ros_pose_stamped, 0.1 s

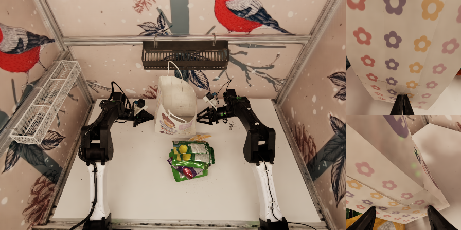R 514 -79 126, -6 96 -26, 83 -10 -55, 72. L 521 161 120, 11 -94 -32, -99 -10 -5, 3. Camera -120 22 909, 64 3 -77, 2 -100 -2
right_pose: {position: {x: 0.5137, y: -0.0785, z: 0.1258}, orientation: {x: -0.693, y: -0.391, z: -0.265, w: 0.545}}
right_gripper: {position: 0.0716}
left_pose: {position: {x: 0.5206, y: 0.1607, z: 0.1202}, orientation: {x: 0.594, y: -0.555, z: 0.446, w: 0.375}}
left_gripper: {position: 0.0030}

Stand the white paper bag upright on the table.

right_pose: {position: {x: 0.5068, y: -0.0467, z: 0.1178}, orientation: {x: -0.665, y: -0.418, z: -0.270, w: 0.557}}
left_pose: {position: {x: 0.5082, y: 0.1343, z: 0.1032}, orientation: {x: 0.573, y: -0.549, z: 0.441, w: 0.421}}
left_gripper: {position: 0.0034}
